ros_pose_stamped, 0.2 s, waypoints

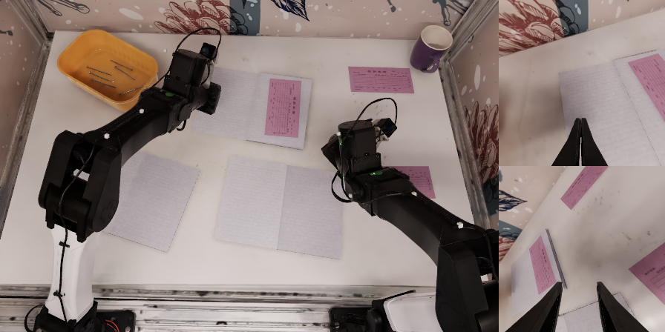R 381 -250 76, 69 -7 -72, -56 -69 -47, 45. L 546 59 61, 64 -28 -72, -41 -91 0, 0. Camera -1 -3 854, 39 -4 -92, -2 -100 3
right_pose: {position: {x: 0.3814, y: -0.2497, z: 0.0761}, orientation: {x: -0.846, y: 0.378, z: -0.357, w: 0.117}}
right_gripper: {position: 0.0450}
left_pose: {position: {x: 0.5465, y: 0.0594, z: 0.0612}, orientation: {x: 0.906, y: -0.192, z: 0.369, w: 0.079}}
left_gripper: {position: 0.0000}

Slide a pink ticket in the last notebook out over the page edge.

right_pose: {position: {x: 0.4120, y: -0.2278, z: 0.0830}, orientation: {x: -0.871, y: 0.317, z: -0.372, w: 0.056}}
right_gripper: {position: 0.0456}
